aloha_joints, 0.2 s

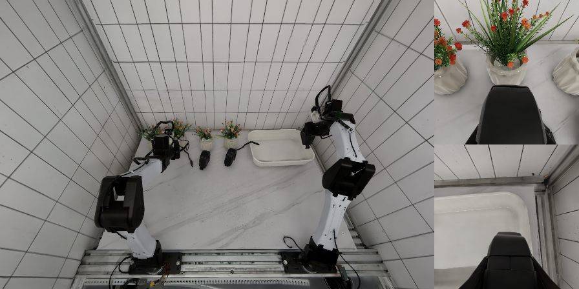R joints -16 134 139 -61 -8 -10, 558 -436 177, 55 -2 -84, -4 -100 0, 43. L joints -1 102 63 2 -1 -1, 498 294 114, 79 -1 -61, -2 -100 0, 45. Camera -53 61 796, 65 0 -76, 0 -100 0
[-0.017, 1.789, 1.108, 0.031, -0.025, -0.010, 0.48, -0.280, 2.344, 2.418, -1.071, -0.139, -0.180, 0.47]

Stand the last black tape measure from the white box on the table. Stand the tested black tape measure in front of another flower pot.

[-0.017, 1.797, 1.102, 0.034, -0.025, -0.012, 0.32, -0.280, 2.344, 2.418, -1.071, -0.139, -0.180, 0.32]
